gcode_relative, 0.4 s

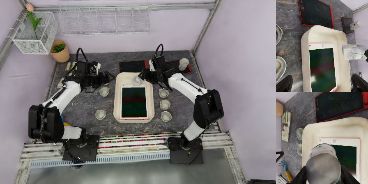R 366 -47 174, 43 56 -71, 5 -80 -59, 56. L 333 169 173, 49 -58 -65, -2 -75 66, 91. Camera -171 -7 916, 50 -1 -87, 2 -100 2

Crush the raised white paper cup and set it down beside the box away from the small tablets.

T1 G91 G1 X-6.3 Y-1.1 Z4.4 A15.7 B2.0 C-1.4 S48.5
T2 G91 G1 X8.1 Y-24.8 Z13.5 A-14.4 B0.8 C0.7 S91.7
